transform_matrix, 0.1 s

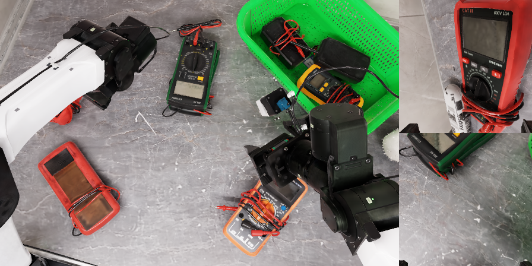R 347 -77 154, 44 48 -76, 73 -68 -1, 79. L 385 326 110, 11 71 -70, -12 -69 -71, 78. Camera 153 3 750, 28 7 -96, 25 -97 0
right matrix: 0.519 0.732 0.442 0.347 0.552 -0.681 0.481 -0.077 0.653 -0.006 -0.757 0.154; gripper: 0.079
left matrix: 0.987 -0.118 0.113 0.385 -0.163 -0.689 0.706 0.326 -0.006 -0.715 -0.699 0.110; gripper: 0.078

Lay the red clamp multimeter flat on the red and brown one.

right matrix: 0.518 0.731 0.444 0.347 0.551 -0.682 0.480 -0.077 0.654 -0.005 -0.757 0.154; gripper: 0.078
left matrix: 0.982 -0.139 0.124 0.389 -0.184 -0.826 0.532 0.333 0.029 -0.546 -0.837 0.111; gripper: 0.088
